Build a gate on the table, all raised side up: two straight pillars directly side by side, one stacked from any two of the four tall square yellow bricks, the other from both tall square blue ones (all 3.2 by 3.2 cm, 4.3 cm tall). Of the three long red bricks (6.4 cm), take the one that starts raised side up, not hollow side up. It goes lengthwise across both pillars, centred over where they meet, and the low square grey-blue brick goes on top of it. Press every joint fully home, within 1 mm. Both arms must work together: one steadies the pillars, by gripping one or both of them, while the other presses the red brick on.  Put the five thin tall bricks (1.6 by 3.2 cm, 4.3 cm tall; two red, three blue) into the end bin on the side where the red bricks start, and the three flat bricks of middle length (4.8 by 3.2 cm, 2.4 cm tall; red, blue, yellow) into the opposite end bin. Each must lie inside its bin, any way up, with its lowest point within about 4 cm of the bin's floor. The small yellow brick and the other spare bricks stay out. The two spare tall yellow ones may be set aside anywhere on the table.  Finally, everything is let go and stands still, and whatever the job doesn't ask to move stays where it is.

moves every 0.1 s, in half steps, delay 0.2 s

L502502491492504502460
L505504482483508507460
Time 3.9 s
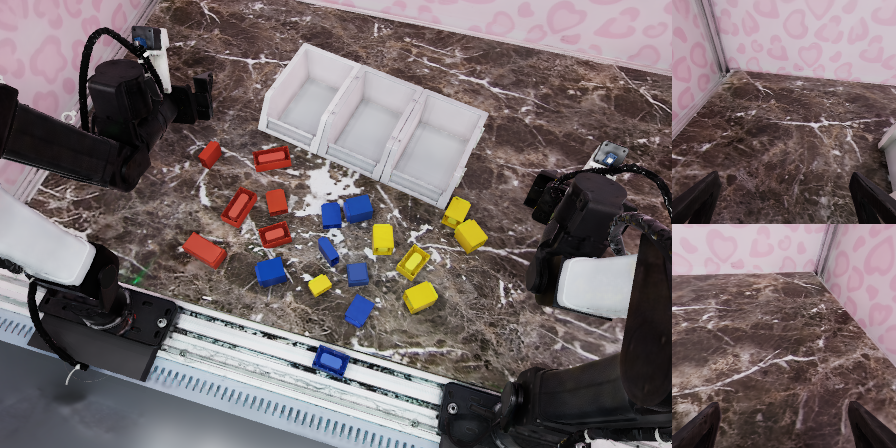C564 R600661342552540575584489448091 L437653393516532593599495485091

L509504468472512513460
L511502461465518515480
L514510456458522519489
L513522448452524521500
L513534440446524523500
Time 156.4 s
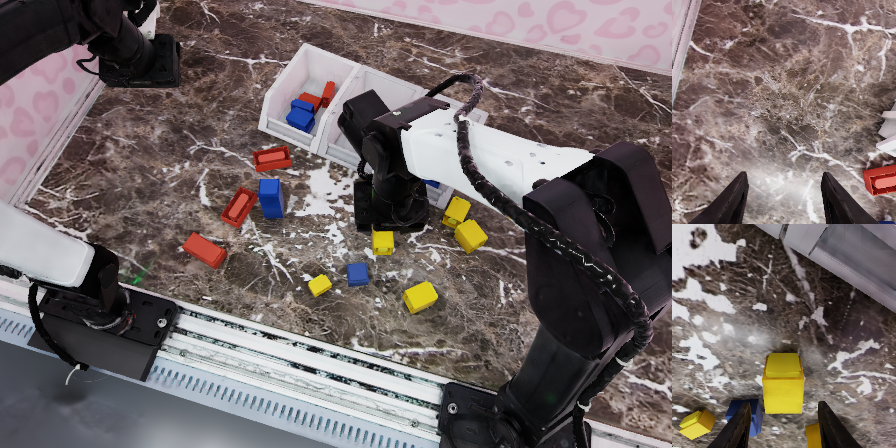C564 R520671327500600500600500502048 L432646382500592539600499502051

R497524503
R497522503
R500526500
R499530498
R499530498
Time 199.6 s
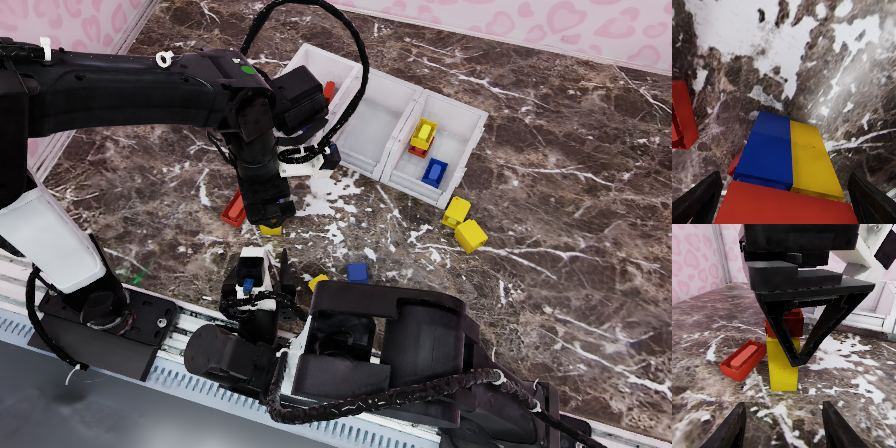C564 R474667317500513599600499500054 L474666338500600499537499407089

L502498499498334499500
L502498499498332499500
L502498501499378498500
L501498502499422498500
L501498502499458498500
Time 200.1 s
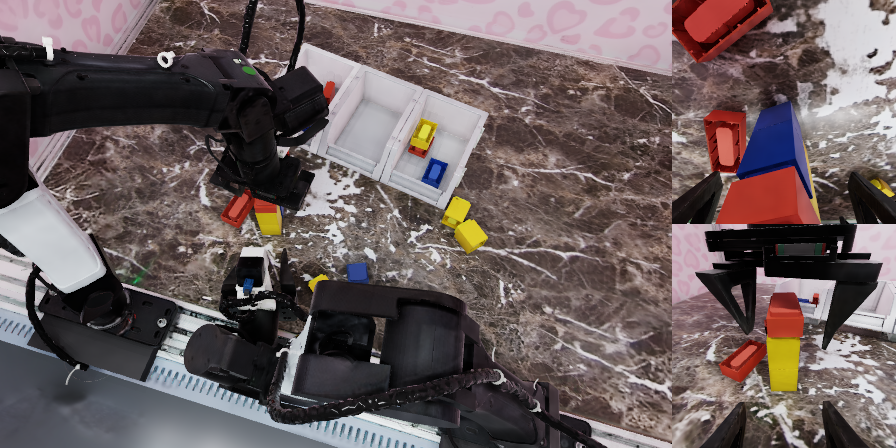C564 R474667317500513599600499500054 L475666338501600499597499475089

L501498502500476500500
L500498500500486500500
L498498501500492500500
hold
hold
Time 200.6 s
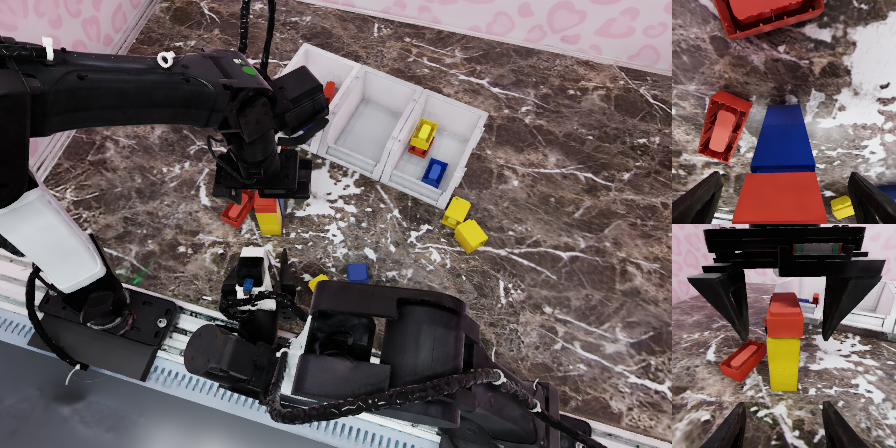C564 R474667317500513599600499500054 L475666338501600499600499499089

L498498501500500500460
L498498501500500500460
L498498501500500500460
L498498501500500500480
L500498500500500500489
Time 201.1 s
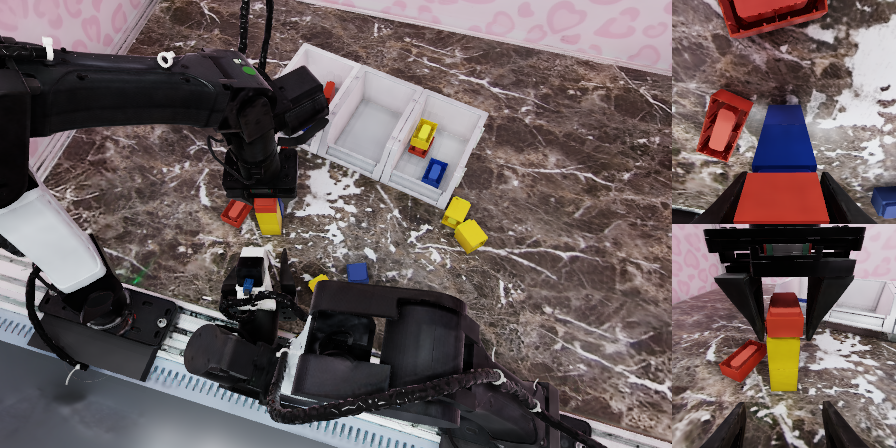C564 R474667317500513599600499500054 L475666338501600499600499501045

hold
hold
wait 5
L500498500500500500538
L500498500500500500538
L500498500500500500521
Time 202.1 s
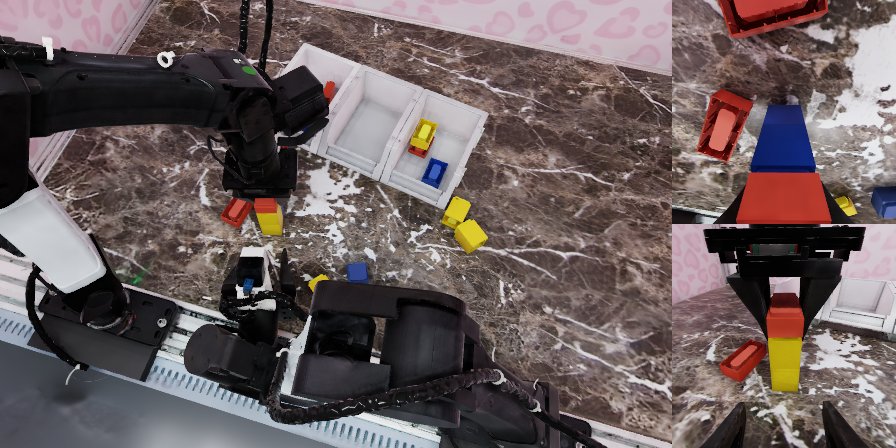C564 R474667317500513599600499500054 L475666338501600499600499501040

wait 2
L502498501
L502482501
L502468501
L502450501
L500440500
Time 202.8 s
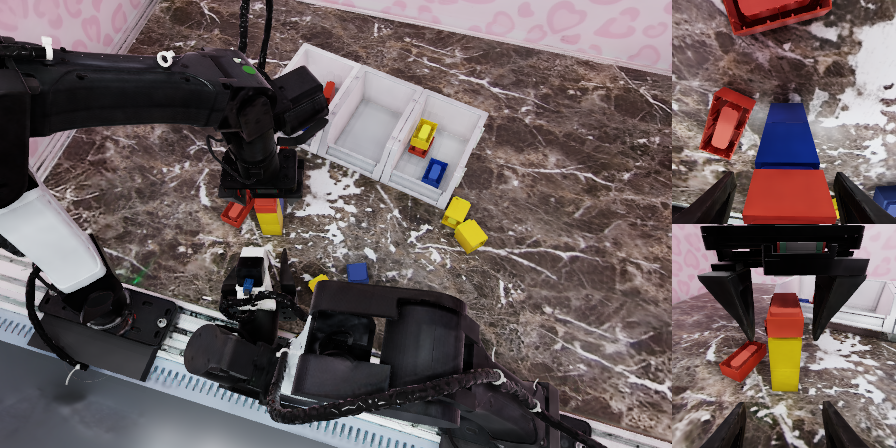C564 R474667317500513599600499500054 L475665338501600498600500501069

L495434497
L492434494
L489454493
L489476491
L489492493499546504500
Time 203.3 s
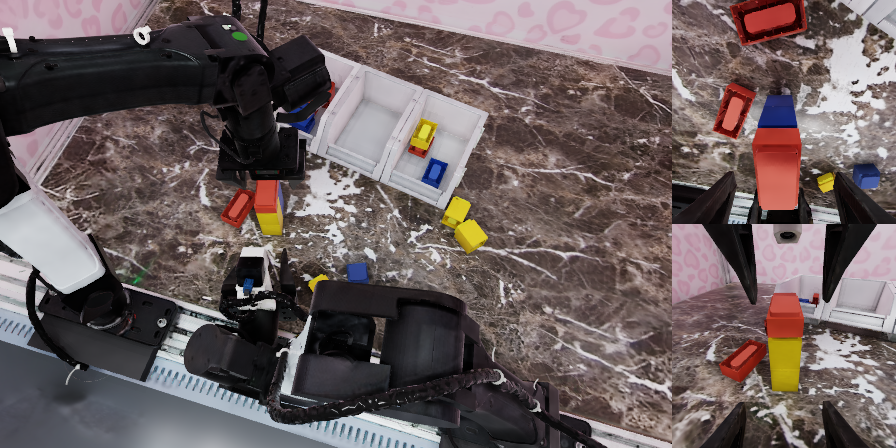C564 R474667317500513599600499500054 L476654339502600500600498501069

L494496495501590502500
L498496499502628501500
L500496500504650499500
L500496500504660499500
L500496500504664499500
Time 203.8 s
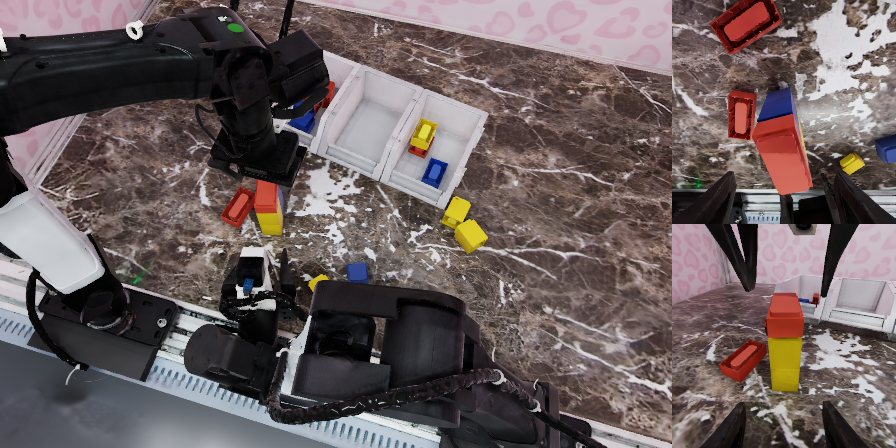C564 R474667317500513599600499500054 L475652338500600498593499464069

L500496500504666499500
L500496500504668499500
L502496499504624499500
L502496501504580499500
L501496502504542499500
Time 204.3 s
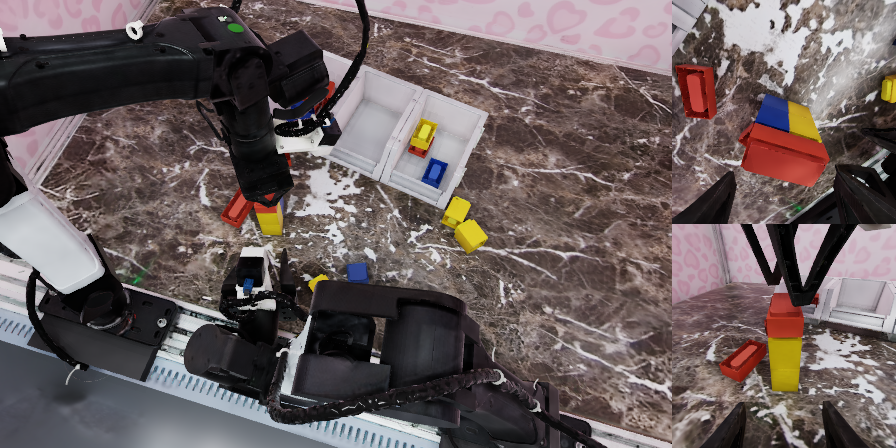C564 R474667317500513599600499500054 L475652338499600498527498404069

L501496502504524499500
L502496501504514499500
L502496501503510497500
L502496501503506497500
hold
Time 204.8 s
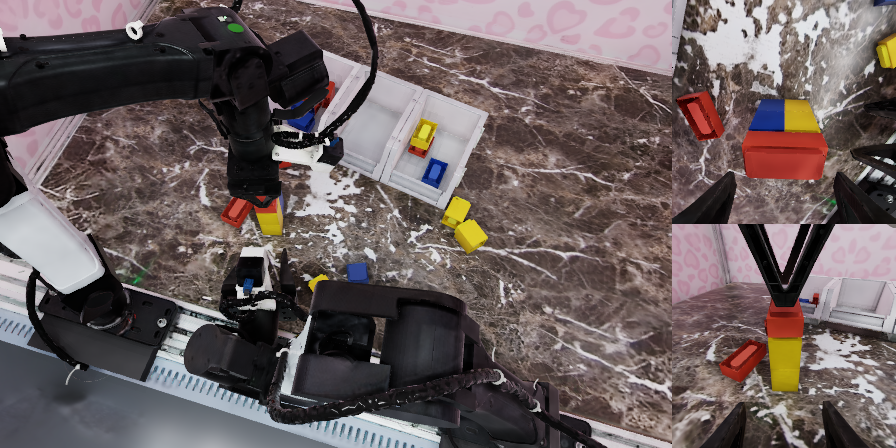C564 R474667317500513599600499500054 L474652338499600498503498400069

hold
L502504501
L501504502
L500504500
L499504498
L499504498
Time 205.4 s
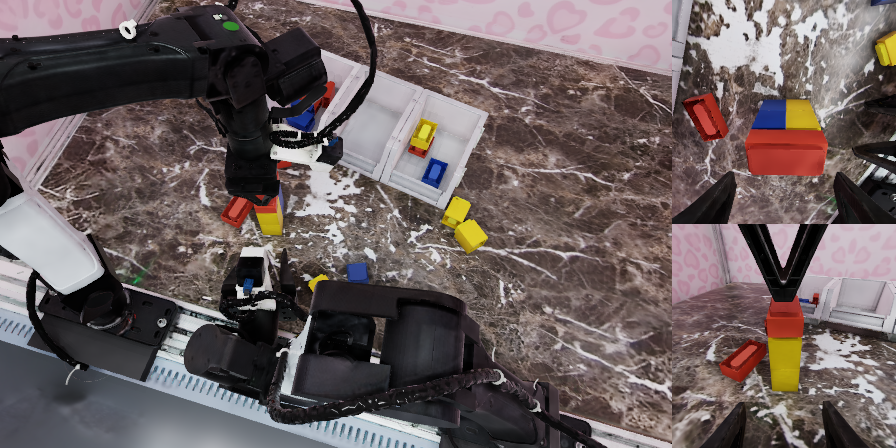C564 R474667317500513599600499500054 L475651338500600500501500400069

L498504499
hold
hold
hold
hold
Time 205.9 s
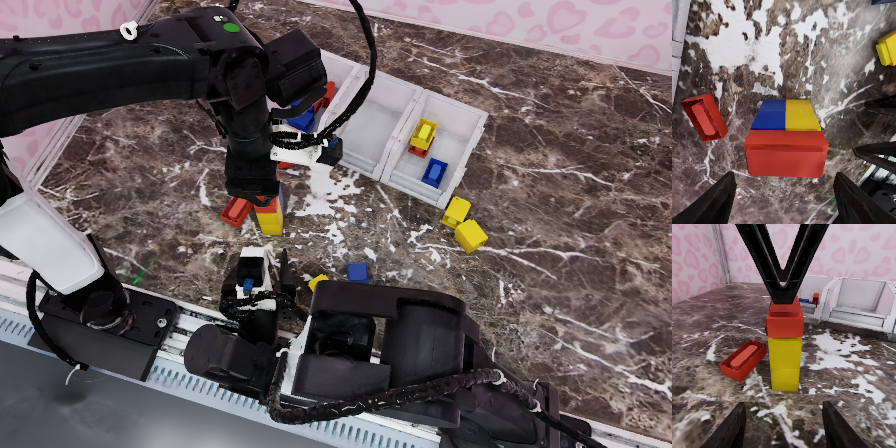C564 R474667317500513599600499500054 L474652338500600499501499400069

R501502516500500500491 L500504500498500501476
R502506533500500500491 L502508499498500501476
R499508551498500501495 L502512499498500501487
R500512563 L501512498
R497508559 L502512499
R492504548 L502510499
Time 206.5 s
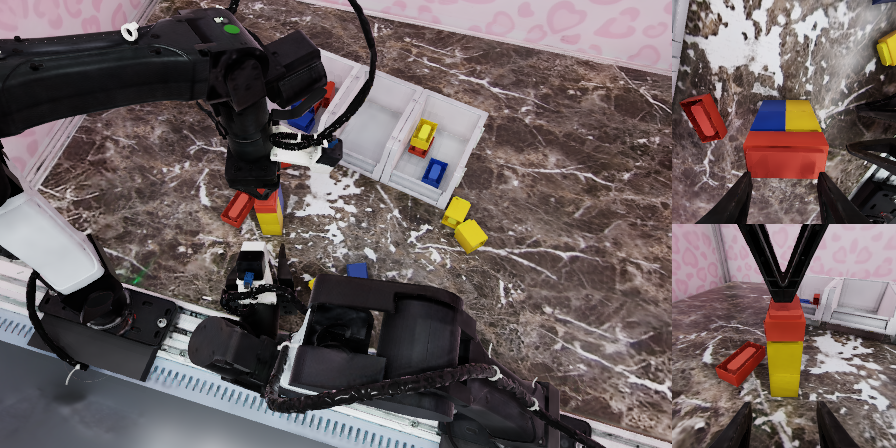C564 R475668321501513599600498499046 L474652338500600499501499400046

R489502539502494506500 L502508499
R488500535502496506500 L502508499
R489500533502496506500 L502506499
R490496530502498506500 L502506499
R492498528502498506500 L501506498
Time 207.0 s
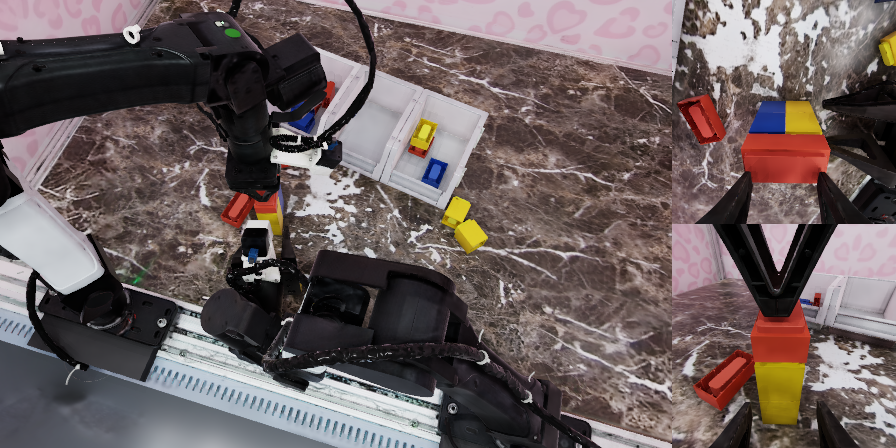C564 R475670329501514599600497499046 L474653338500600500501500400046

R494500527 L501508498
R494500521 L499510498
R494498516 L499512496
R493496512 L499508496
R493496511 L501504498
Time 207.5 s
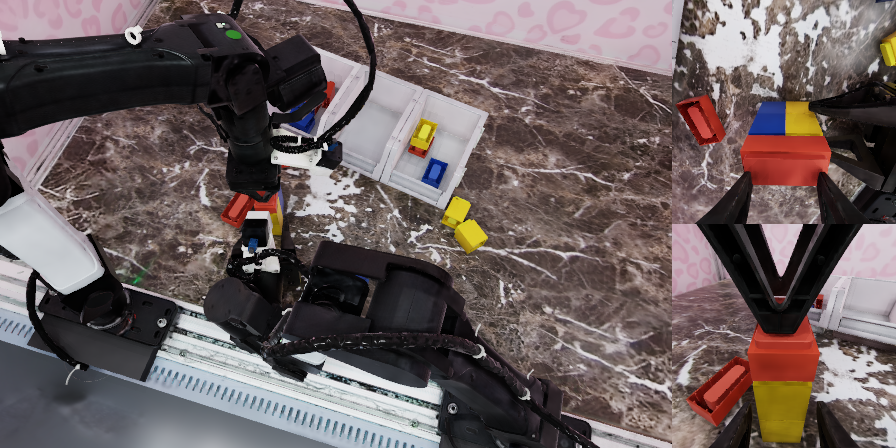C564 R475670332501514599600497500046 L474654338500600499501499400046

R493496512
R495496512502500506500
R497498509
R499500504
hold
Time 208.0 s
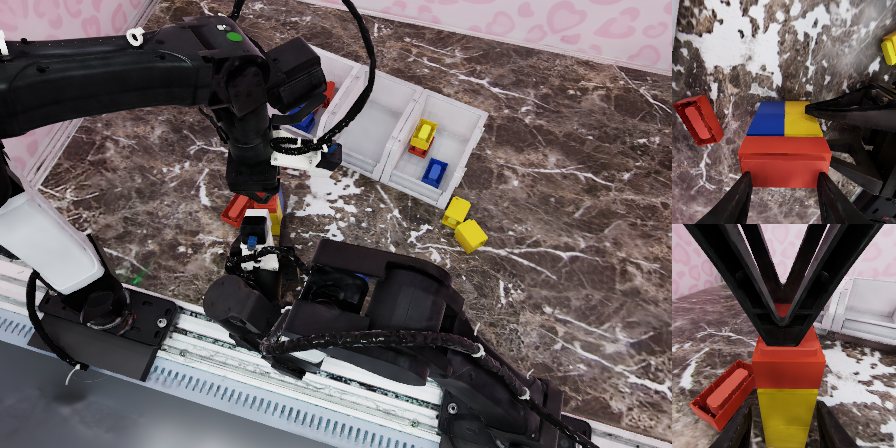C564 R474670333500514599600498500046 L474654338499600499501499400046

hold
hold
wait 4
R502500501500500500495
R504500501500500500495
R504500501500500500495
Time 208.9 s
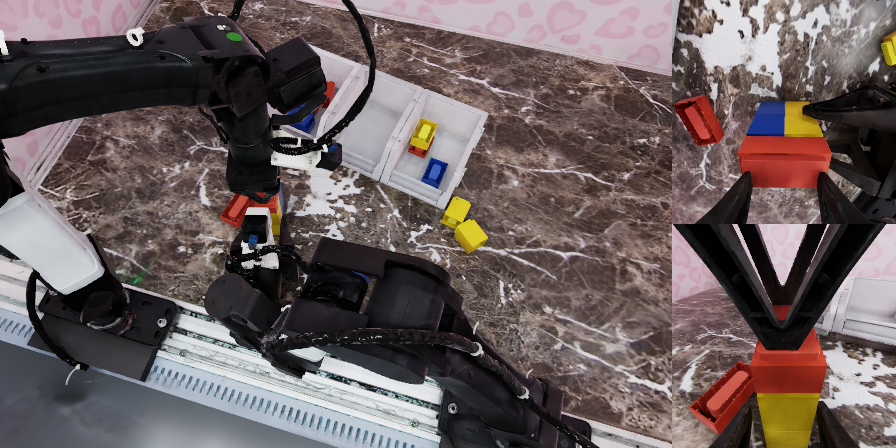C564 R474670333500514599600499500045 L474654338499600499501499400046

R504502501500500500495
R504502499499500498495
R504502499499500498495
R504502499499500498495
R502502499499500498495
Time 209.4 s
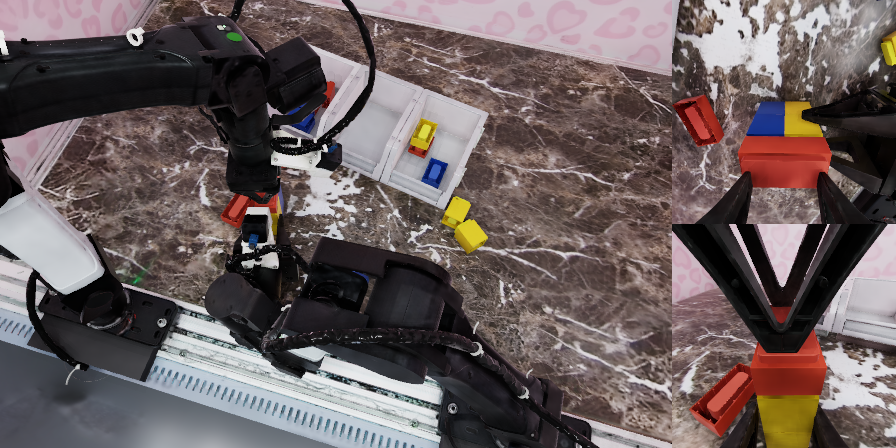C564 R474670333500513599600500500036 L474654338499600499501499400046

R499502498500498500495
R499500498500498500495
R499500498500498500495
R499500498500498500495
R499500498500500500508
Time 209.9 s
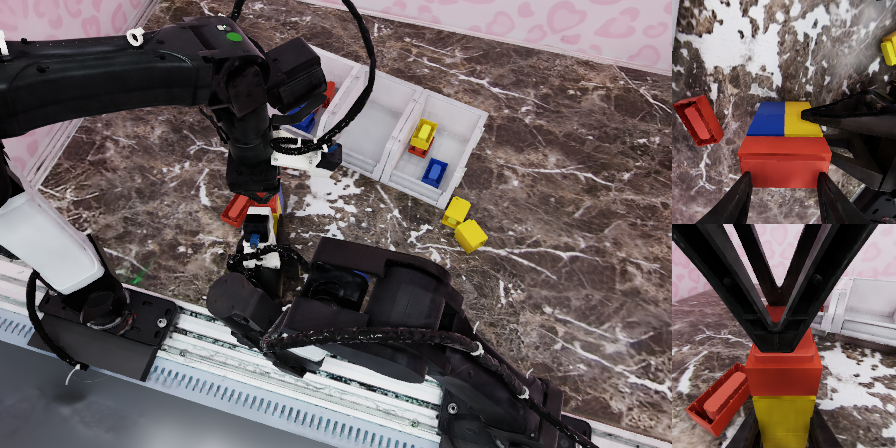C564 R475670333500513599600500500032 L474654338499600499501499400046

hold
L498508499497500503500
L497514497
L494516495497500505500
L494522494496500507500
L492526494494500508500
L490530495494500508500
L490524495494500508500
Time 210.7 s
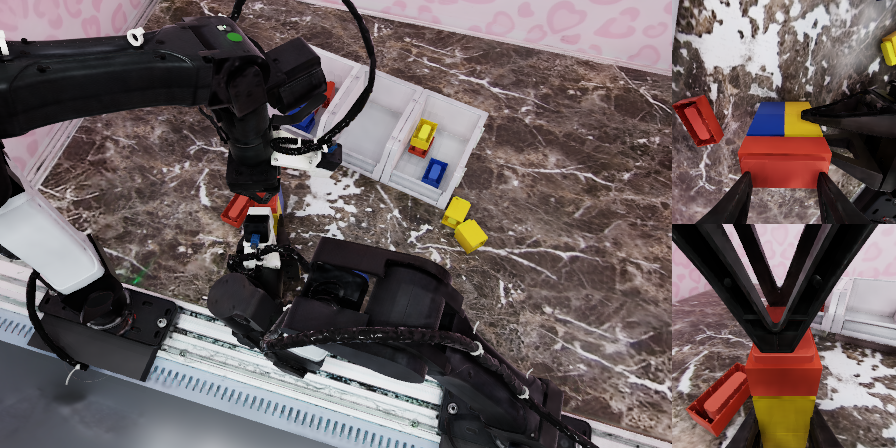C564 R475670333500513599600500500032 L474655338499600499501499400046

L491522492496500507500
L491520492496500507500
L492520494496500507500
L490522495496500507500
L490522495496500507500
L490522495496500507500
L490520495496500507500
L490522495496500507500
L490522495496500507500
L490522495496500507500
L490522495496500507500
L490522495496500507500
L490520495496500507500
L490522495496500507500
L490522495496500507500
L490522495496500507500
L495512497497500503500
L498504501500500500500
L496510499499500502500
L494516495497500505500
L492520494495500506500
L489526493494500508500
L487526491494500508500
L489526491494500508500
L489526491494500508500
L489526491494500508500
L487526491494500508500
L487526491494500508500
L489526491494500508500
L489526491494500508500
L489526491494500508500
L487526491494500508500
L487526491494500508500
L489526491494500508500
L489526491494500508500
L489526491494500508500
L487526491494500508500
L489526491494500508500
L489526491494500508500
L489526491494500508500
L488526493494500508500
L487526491495500510500
L494514495497500505500
L499504498498500501500
L496510499497500503500
L493516496497500505500
L491520492496500507500
L489526491494500508500
L488526493495500510500
L488526493495500510500
L489526491494500508500
L488526493494500508500
L488526493495500510500
L487526491495500510500
L489526491494500508500
L488526493494500508500
L488526493495500510500
L489526491495500510500
L489526491494500508500
L488526493494500508500
L488526493495500510500
L487526491495500510500
L487526491495500510500
L488526493494500508500
L488526493494500508500
L488526493495500510500
L489526491494500508500
L489526491494500508500
R500502500500500500523 L488526493495500510500
R500500500500500500523 L487526491495500510500
